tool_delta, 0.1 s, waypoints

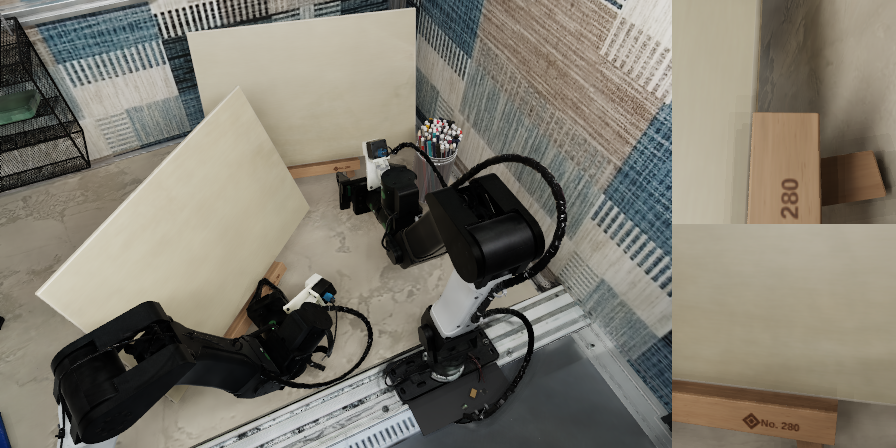R 53 748 671, -34 24 91, 94 4 34, 93. L -130 813 438, -29 30 91, 37 91 -19, 23. Camera 863, 0 81 59, 100 0 0

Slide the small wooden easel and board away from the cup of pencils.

R500500500 L478487514496513506486
